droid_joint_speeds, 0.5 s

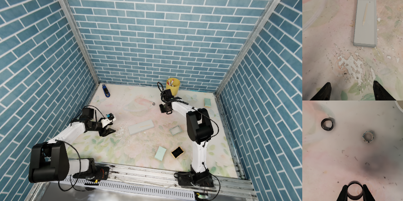R joints 21 118 86 -31 1 1, 459 -126 54, 42 15 -89, 35 -94 1, 22. L joints 7 73 38 -33 41 58, 260 227 89, 34 -61 -71, -86 -51 2, 60. Camera -122 -42 861, 64 2 -77, 5 -100 2

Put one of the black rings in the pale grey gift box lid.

[-0.01, 0.01, 0.02, -0.02, 0.00, 0.00, 1.00, 0.00, 0.00, 0.00, 0.00, 0.00, 0.00, 0.36]
